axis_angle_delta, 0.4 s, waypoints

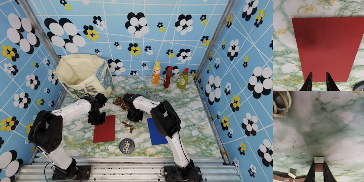R 322 -42 13, -1 0 -100, -19 -98 0, 13. L 274 190 64, -1 0 -100, 10 -100 -1, 24. Camera -120 -60 886, 63 1 -77, 1 -100 -1

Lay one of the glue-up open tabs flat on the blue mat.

right position: 0.0 0.0 3.0; rotation: 0.03 0.04 -1.00 0.1; gripper: 0.9
left rotation: -0.94 0.33 0.00 0.1; gripper: 2.4
